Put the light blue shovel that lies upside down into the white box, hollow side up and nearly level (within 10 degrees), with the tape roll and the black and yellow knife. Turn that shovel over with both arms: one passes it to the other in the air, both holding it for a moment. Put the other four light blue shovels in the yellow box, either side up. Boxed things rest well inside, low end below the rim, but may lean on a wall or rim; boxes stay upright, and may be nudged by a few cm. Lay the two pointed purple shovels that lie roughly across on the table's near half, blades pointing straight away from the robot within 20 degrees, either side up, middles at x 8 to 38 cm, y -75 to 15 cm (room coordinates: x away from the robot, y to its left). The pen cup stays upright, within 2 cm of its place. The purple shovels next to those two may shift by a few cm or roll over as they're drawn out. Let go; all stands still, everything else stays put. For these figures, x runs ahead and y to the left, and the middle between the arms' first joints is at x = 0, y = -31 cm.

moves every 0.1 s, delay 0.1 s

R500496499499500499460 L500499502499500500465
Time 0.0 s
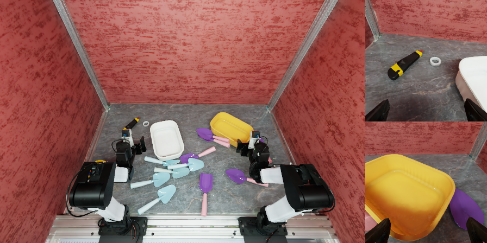C551 R594701382505533594600494497090 L439698380496529595599489508091

R501493499498500498460 L501498505498501501465
R502483497496498495471 L501496513494502502482
R504471496494497492491 L502491522492503503500
R506462492489494486495 L504488533487504505500
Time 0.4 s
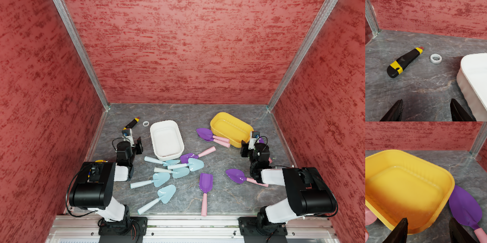C551 R594700381505537593600492498046 L439699382496534594599490508056

R509462487483492481500 L505492536482506506500
R512473475473487476500 L507499537476508507500
R512486465464484473500 L507512535470510508500
R513498452457477472500 L508522529466511508500
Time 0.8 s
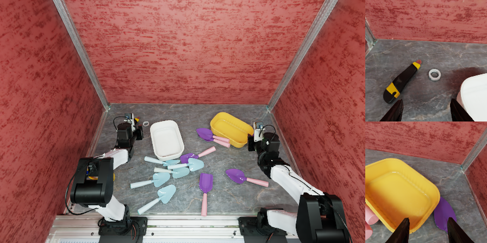C551 R597683380506543590596474506043 L439690397497543590600495505056

R511506442452472472500 L508524525464512508500
R510514430450465475500 L508524519464513507500
R506519421449459478500 L508524515464513506500
R502530413449453486500 L509526508464514505500
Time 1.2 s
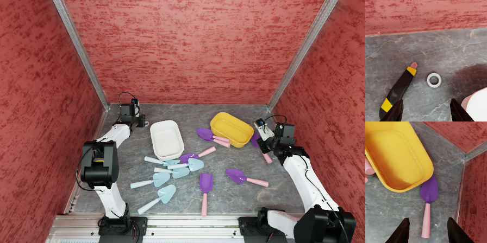C551 R604678368505572569581457540043 L441691412502566575600502496056

R497538408450449493500 L509529503464514504500
R492547411456450501500 L508532496466513503500
R487550418463452507500 L508534492467512502500
R485549435473460510500 L507533486471511501500
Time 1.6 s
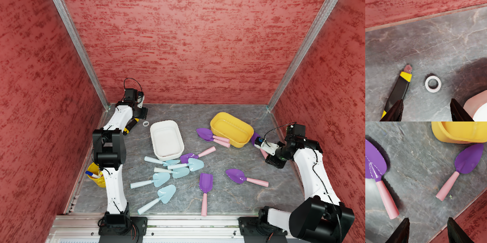C551 R608690345493595530551478583043 L443696421506583555599503485056

R485548448480468511500 L506531485474510500500
R487535468489479509500 L505526481479508500500
R490524482495487507500 L504520483484506500500
R493511493498493505500 L504514483488504499500
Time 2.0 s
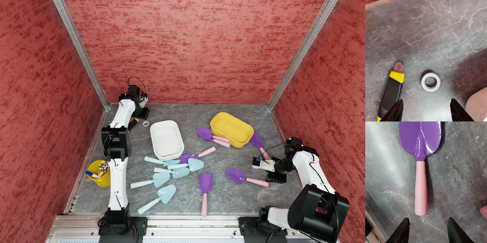C551 R605704331482598506527499596043 L444703422508593537597500477056

R494504496499496504500 L503508488492503499500
R494501496499498504500 L503505491495502499500
R494500494498499504500 L502505494496502499500
R494500493498499504500 L502505495497502499500
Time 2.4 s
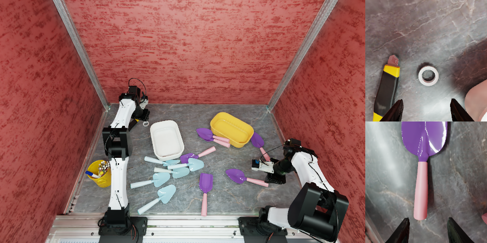C551 R605706331481598507523498597043 L444705419509594532597499476056

R493500493497499504500 L502505495497502499500
R494500493497500504500 L502504497
R495501493497500503500 L502504498
R496501494497500502500 L501503499
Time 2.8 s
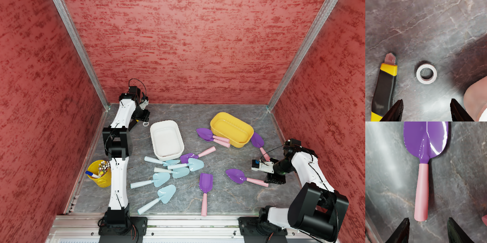C551 R604706331479598506522498598043 L444706418510595529597498475056

R498501496
R499500498
hold
hold
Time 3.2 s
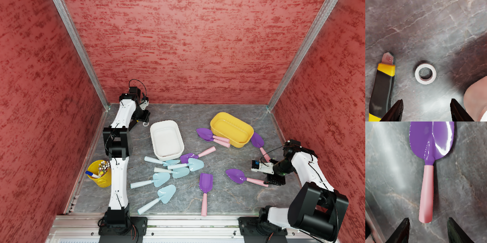C551 R604706329478597504522501598043 L445706418510595528597497474056

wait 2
R500503501501502500500 L500503502
R499507500501503500500 L500507503
R497516500501506500500 L501517507
R496523502502508500500 L501527510
R497526506503507499500 L502535511
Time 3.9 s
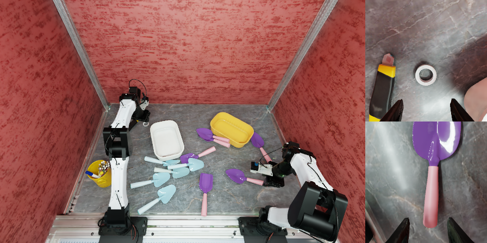C551 R603710327477597502524504597043 L445708419510595529597498474056

R497527510504506498500 L502538510
R498523513505504498500 L503532509
R499520513505503498500 L503526508
R501513513505502498500 L503518507
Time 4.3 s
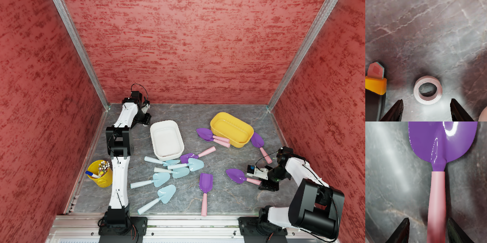C551 R601718326477597502529505596043 L445717421510595528597497474056

R500509512505501499500 L503514505
R500505510504501499500 L503511503
R500503507503501499500 L503509501
R500501506 L503509500
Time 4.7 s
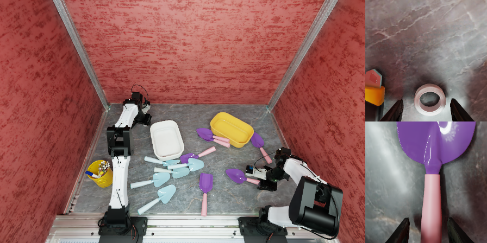C551 R601721328478597504530502595043 L445719422510595529597498474056

R500501505 L503508500
R500501504 L503508500
R500501504 L503508499
R500501503 L501506499
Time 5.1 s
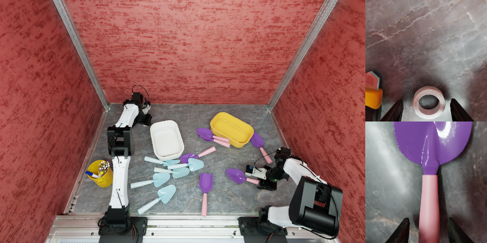C551 R601721328478597505530502595043 L445720423510595529596498474056

R500501502 L500503500
hold
hold
hold
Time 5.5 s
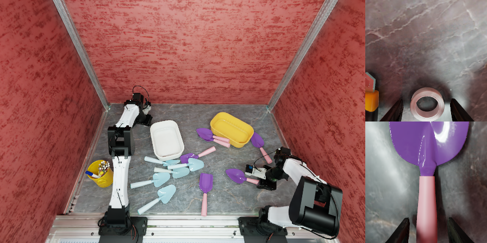C551 R601721329478597506531500595043 L446721422510595529596498473056

hold
R499500500500500500460 L500502500500499500460
R499500500500500500460 L499502500500499500460
R500500500500500500478 L500502499500499500462
